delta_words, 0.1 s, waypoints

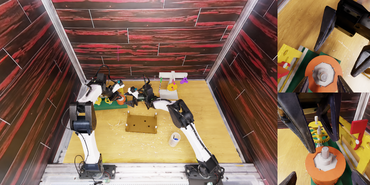R -100 786 584, -98 18 7, 7 0 100, 82. L -151 753 587, 55 77 32, 51 0 -86, 40. Camera 885, -1 77 63, 100 1 0

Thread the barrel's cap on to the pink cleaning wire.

R left 5 down 10 away 2 cw 1 open 1 L right 3 down 8 tipaway 0 close 1
